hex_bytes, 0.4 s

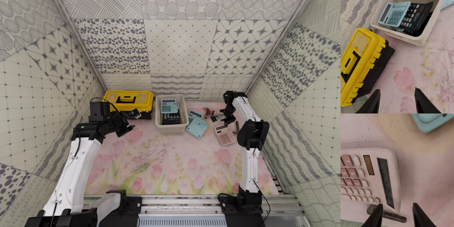R 391 729 517, 6 100 -3, -23 4 97, 44. L -204 525 370, 32 70 64, 50 45 -74, 50. Camera 799, 0 77 63, 100 0 0

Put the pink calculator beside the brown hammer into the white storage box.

7FE7FF80480480B7FB810800800800800800800763
